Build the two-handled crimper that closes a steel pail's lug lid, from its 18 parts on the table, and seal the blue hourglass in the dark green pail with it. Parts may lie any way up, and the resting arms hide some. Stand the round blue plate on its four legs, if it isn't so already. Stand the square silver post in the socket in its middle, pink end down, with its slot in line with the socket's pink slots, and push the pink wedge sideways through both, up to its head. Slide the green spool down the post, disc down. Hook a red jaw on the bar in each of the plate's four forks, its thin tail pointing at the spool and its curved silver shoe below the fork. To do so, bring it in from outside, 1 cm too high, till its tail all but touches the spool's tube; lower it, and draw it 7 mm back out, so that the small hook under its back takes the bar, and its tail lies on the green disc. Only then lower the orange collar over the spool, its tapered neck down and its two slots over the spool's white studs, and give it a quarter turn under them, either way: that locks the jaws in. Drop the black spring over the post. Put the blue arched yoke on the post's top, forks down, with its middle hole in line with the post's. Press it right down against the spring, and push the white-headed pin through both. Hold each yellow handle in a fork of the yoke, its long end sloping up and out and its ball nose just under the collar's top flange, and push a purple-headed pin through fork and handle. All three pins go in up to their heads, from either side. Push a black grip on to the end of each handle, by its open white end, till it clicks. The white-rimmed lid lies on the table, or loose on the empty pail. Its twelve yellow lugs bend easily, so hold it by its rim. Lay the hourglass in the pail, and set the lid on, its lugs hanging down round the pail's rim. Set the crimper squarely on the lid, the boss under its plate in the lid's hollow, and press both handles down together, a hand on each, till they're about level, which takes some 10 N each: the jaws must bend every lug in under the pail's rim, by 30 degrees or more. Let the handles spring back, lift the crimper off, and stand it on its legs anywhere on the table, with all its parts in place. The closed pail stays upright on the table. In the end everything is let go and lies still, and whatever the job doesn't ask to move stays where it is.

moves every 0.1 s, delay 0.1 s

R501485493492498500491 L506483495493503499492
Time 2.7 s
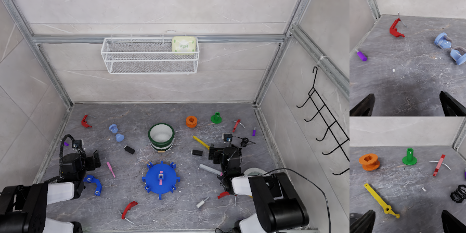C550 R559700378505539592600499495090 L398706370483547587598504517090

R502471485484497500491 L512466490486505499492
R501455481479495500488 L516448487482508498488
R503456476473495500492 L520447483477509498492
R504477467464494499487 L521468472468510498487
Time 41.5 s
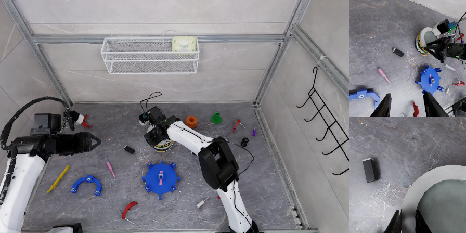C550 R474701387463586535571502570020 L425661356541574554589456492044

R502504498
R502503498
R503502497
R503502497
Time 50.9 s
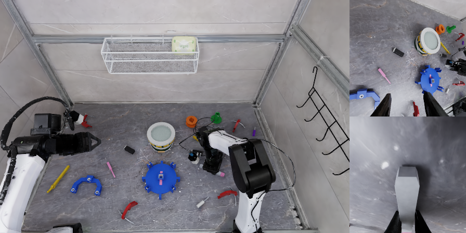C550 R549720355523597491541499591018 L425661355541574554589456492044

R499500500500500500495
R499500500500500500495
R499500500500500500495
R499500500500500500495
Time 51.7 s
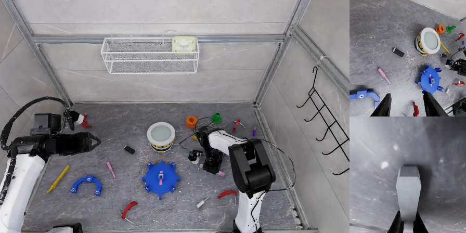C550 R549720355523597491541499591014 L425661355541574554589456492044

hold
R500484499499500500490
R499468499
R492454498501499505490
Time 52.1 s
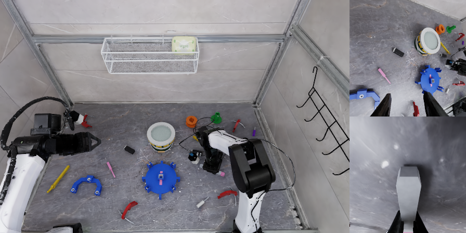C550 R549719355524597490541500591014 L425661355541574554589456492044

R486446496503498510490
R477454491505496517490
R469464490506495522490
R463476489505493526490
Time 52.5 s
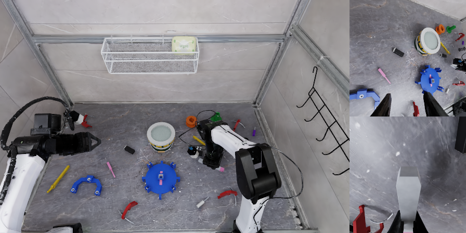C550 R546708356515599493540500592014 L425661355541574554589456492044

R460484489505492528490
R457486491506492529490
R455484494509492530490
R453481497510492531490
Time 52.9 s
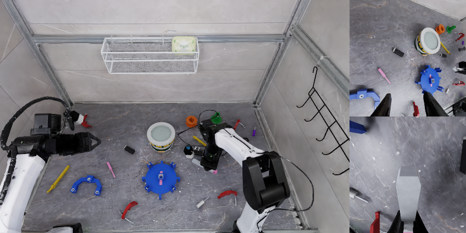C550 R537705352493600495535508593014 L425661355541574554589456492044

R452480498511492532490
R452479499511492532490
R452478499512492533490
R451476499512492533490
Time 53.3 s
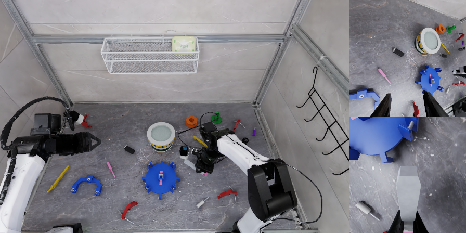C550 R526703349468595498528512595014 L425661355541574554589456492044

R451475500512492533490
R450473500513492534490
R451472500513492534490
R451470500513493535490
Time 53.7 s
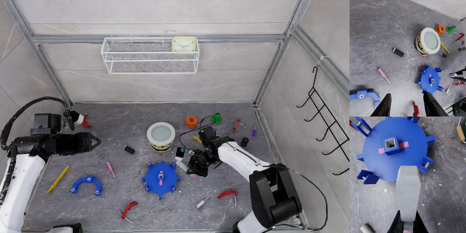C550 R515702347445584500519512597014 L425661355541574554589456492044

R451467502513493535490
R451465502513493536490
R452463502514493536490
R454462501514493535490
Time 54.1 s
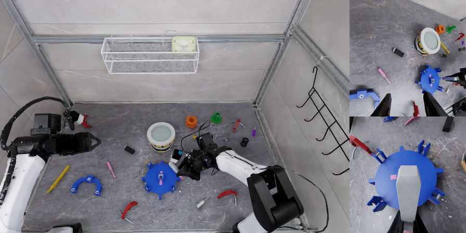C550 R504701345425566501512512599014 L425661355541574554589456492044

R459462501513493533490
R465463503512494528490
R471467503511495525490
R476469501510495521490
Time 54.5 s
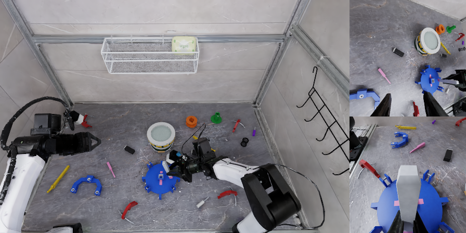C550 R494698344412547502506508600014 L425661355541574554589456492044

R480472499509495518490
R484476499509495515490
R487482499508496513490
R490487498507496512490
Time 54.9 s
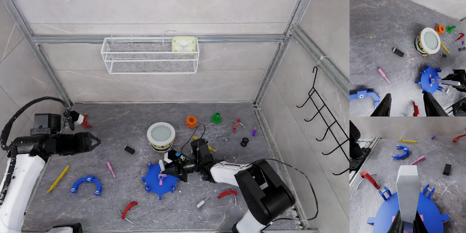C550 R489696345407536502504505600014 L425661355541574554589456492044

R491489497507496511490
R491487497507496510490
R493486497507497508490
R495486497506498506490
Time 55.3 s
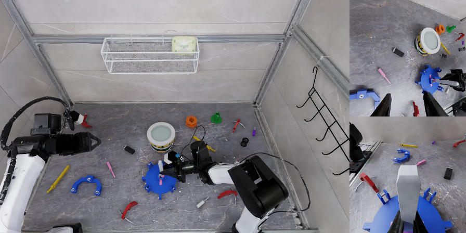C550 R487697345405531501502504600014 L425661355541574554589456492044

R496486497505498506490
R497486497505498505490
R497487498505498505490
R497487497505498505490
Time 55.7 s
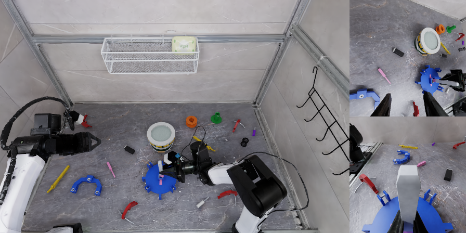C550 R487697345404529501502503600014 L425661355541574554589456492044

R497487497505498504490
R498489498504498503490
R499491499503499503490
R500492500503499502490
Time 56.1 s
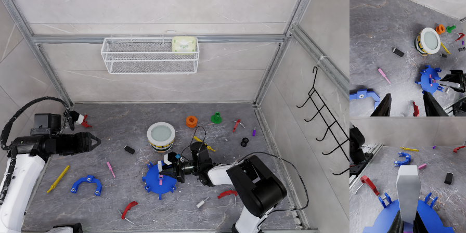C550 R486695344404527500501501600014 L425661355541574554589456492044

R500494500
R500496501
hold
hold
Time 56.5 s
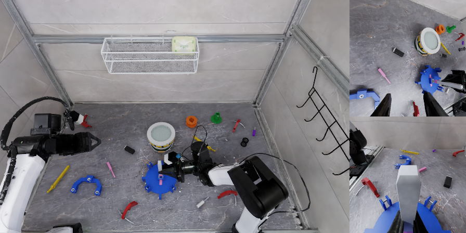C550 R486693344403525500500499600014 L425661355541574554589456492044

hold
R500504501
R499507501
R499510500
R499512500
R499513500
R500512499498500498490
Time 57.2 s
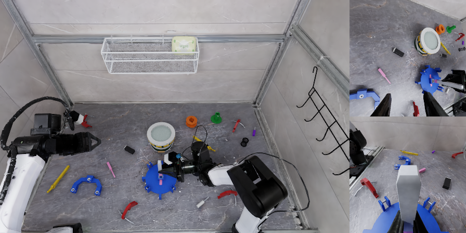C550 R486693344403524500500498600014 L425661355541574554589456492044

R500510499
R500510499
R500510499
R500509499
R500507499
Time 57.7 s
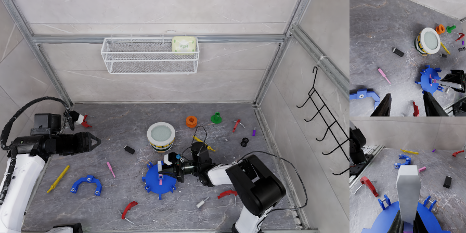C550 R486695344403525500500498600014 L425661355541574554589456492044

R500504499
R500503500
R501502500
hold
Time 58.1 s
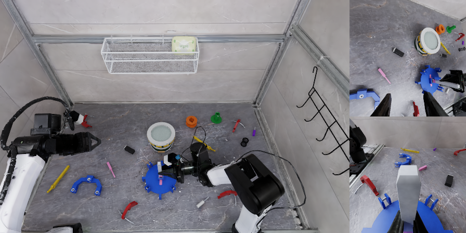C550 R486696344403526500499499600014 L425661355541574554589456492044

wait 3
R500503501
R500506501
R500509501
R500509501
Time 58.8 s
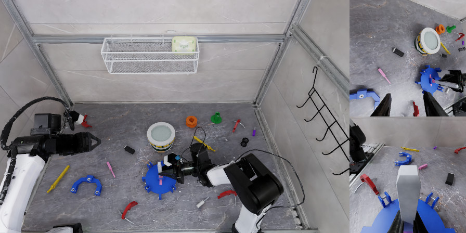C550 R486698344404526500500500600014 L425661355541574554589456492044

R499506501
R499505501
R499504501
R499505501
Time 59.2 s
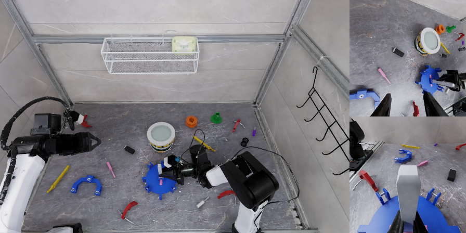C550 R486701343404527500500501600014 L425661355541574554589456492044

R499502501
hold
hold
hold
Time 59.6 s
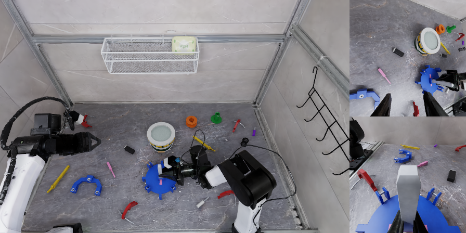C550 R486701344403526500500499600014 L425661355541574554589456492044

hold
hold
hold
hold
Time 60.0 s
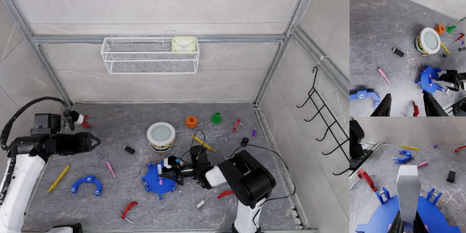C550 R486701344403526500499498600014 L425661355541574554589456492044

R500501500499501500514 L499514502494496502500
R500501500499501500512 L498529504489491505500
R514498501499501500510 L496542506483488507495
R527492501 L494549508481485508495
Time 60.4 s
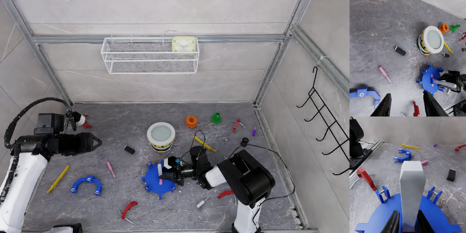C550 R486702343403526500500499600025 L425665356538578550591458497043

R538486500 L490548509482483509495
R542480499 L490546509483483510500
R538476498498502500500 L490545509483482510495
R534476496492507499500 L490545509483482510500
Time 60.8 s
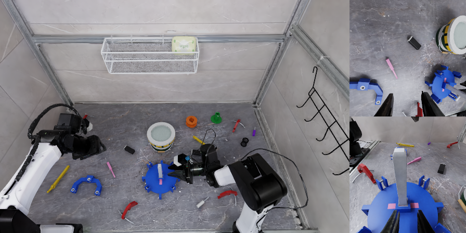C550 R497700346404527505505499600025 L424680358526589537593466517036

R531477496486511498500 L490545508483482510500
R529477498483515498500 L490544507483483510500
R529480501481518498500 L491543507483483510495
R529482503479520497500 L491541509483483511495
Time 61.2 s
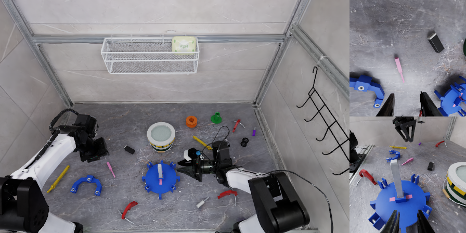C550 R507691347405529515517506598025 L423696359514597520591479535033

R530483504479521497500 L492539510484483511495
R530483505478521496500 L492538508484483511500
R530479508480522497500 L492525503488487509500
R530476509481522497500 L493512499493492506500
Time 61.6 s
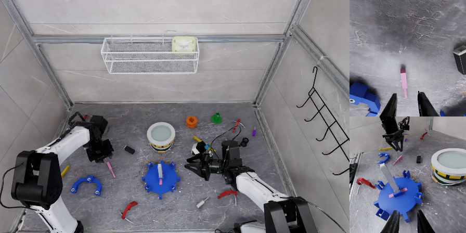C550 R516686349411536529538521590025 L422709363505600504586494550027

R530476508481522497500 L494500497497495504500
R530477507481522497500 L495496497498497504500
R531476506481522497500 L495496497498498503500
R531477504481522497500 L495497497498498503500
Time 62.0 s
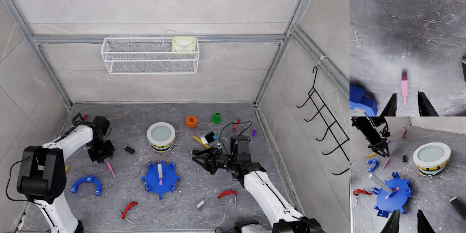C550 R524679352420544541557533576025 L422711363503600502584497554027

R531476503482522497500 L496498496498499503500
R531476502482522497500 L497500496
R532476502483523497500 L499500498
R532475502483523497500
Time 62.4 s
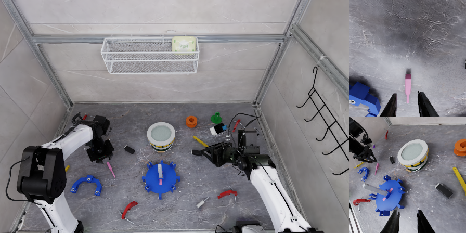C550 R533672355432555549572541556025 L421711363500600500583500555027

R530477501483522497500
R527481500484519497500
R523486498486517498500
R516492495490512499500
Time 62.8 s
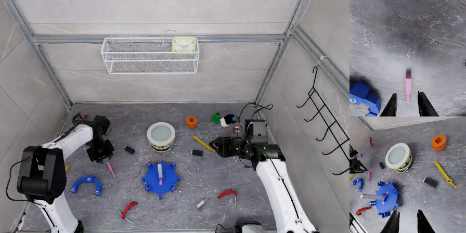C550 R541665358444564553583544534025 L421711363499600500583500555027

R514492495492510499500
R513489497494509499500
R513485500496508499500
R512485500497508499500
